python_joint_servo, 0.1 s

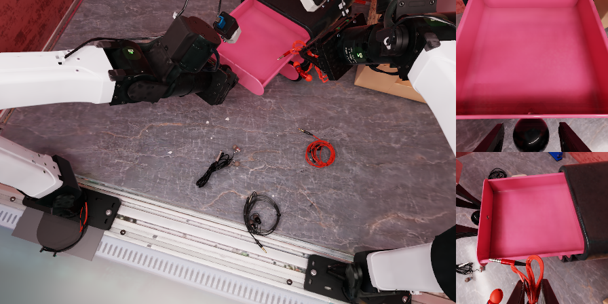R joints 20 87 79 -43 -28 -30, 346 -96 225, 36 62 -69, 87 -50 0, 13. L joints -45 81 54 -17 -15 -14, 306 56 151, 67 -32 -67, -43 -90 0, 51. Camera -89 -65 704, 39 11 -92, 27 -96 0
right.servo_j([0.346, 1.517, 1.376, -0.750, -0.495, -0.520])
right.gripper.move(0.013)
left.servo_j([-0.786, 1.410, 0.935, -0.288, -0.259, -0.248])
left.gripper.move(0.051)

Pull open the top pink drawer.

right.servo_j([0.433, 1.621, 1.538, -0.821, -0.447, -0.462])
right.gripper.move(0.000)
left.servo_j([-0.800, 1.360, 0.894, -0.288, -0.280, -0.260])
left.gripper.move(0.052)
